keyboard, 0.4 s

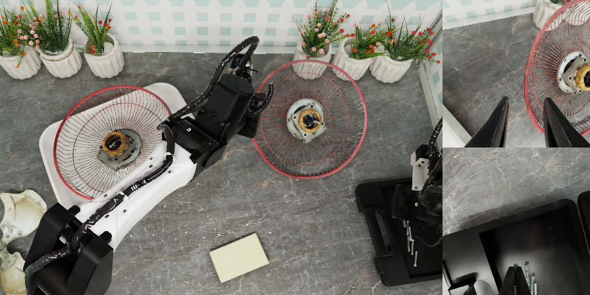R 406 809 265, 8 92 38, 99 -2 -16, 3. L 66 710 443, 36 60 71, 92 -12 -37, 33. Camera 867, 2 90 43, 100 -2 0

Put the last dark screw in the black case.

R> d4 f14 s2 x3
